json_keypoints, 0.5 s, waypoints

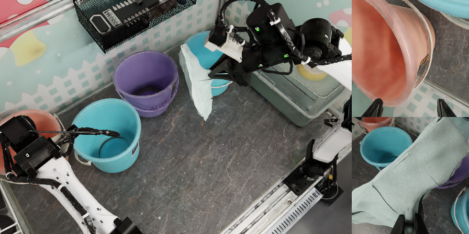R 322 -87 392, 59 50 -64, 65 -76 0, 9. L 474 380 223, 50 11 -86, -84 -18 -51, 52. Camera 7 286 962, 41 -32 -86, -62 -79 0
{"right": {"points": [251.1, -147.5, 468.3, 312.4, -76.5, 392.1, 331.0, -98.3, 392.1]}, "left": {"points": [414.5, 366.3, 326.3, 443.8, 373.2, 204.7, 504.4, 386.4, 241.4]}}

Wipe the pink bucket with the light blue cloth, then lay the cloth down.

{"right": {"points": [250.9, -147.5, 468.1, 315.2, -79.8, 392.1, 328.2, -95.0, 392.1]}, "left": {"points": [435.9, 371.1, 289.2, 467.0, 379.0, 169.1, 521.8, 390.2, 201.4]}}
